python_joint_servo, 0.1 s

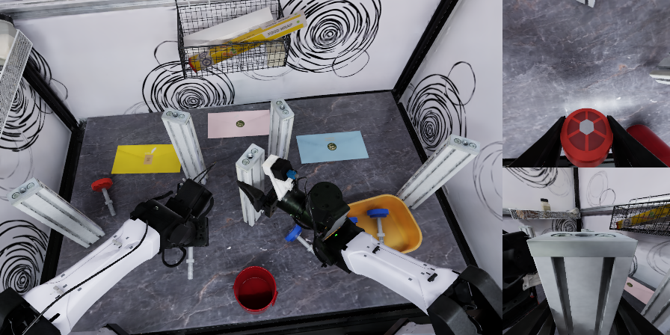R joints 37 88 43 45 -17 1, 344 11 263, 59 80 0, 80 -59 -1, 61. L joints -33 85 59 -52 -8 -35, 260 164 105, 24 0 -97, 5 -100 1, 58. Camera 15 4 865, 50 1 -87, -1 -100 -1
right.servo_j([0.641, 1.542, 0.751, 0.789, -0.299, 0.014])
right.gripper.move(0.061)
left.servo_j([-0.583, 1.491, 1.033, -0.911, -0.141, -0.608])
left.gripper.move(0.058)

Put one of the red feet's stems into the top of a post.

right.servo_j([0.641, 1.545, 0.747, 0.816, -0.298, 0.012])
right.gripper.move(0.039)
left.servo_j([-0.587, 1.492, 1.029, -0.911, -0.144, -0.611])
left.gripper.move(0.039)
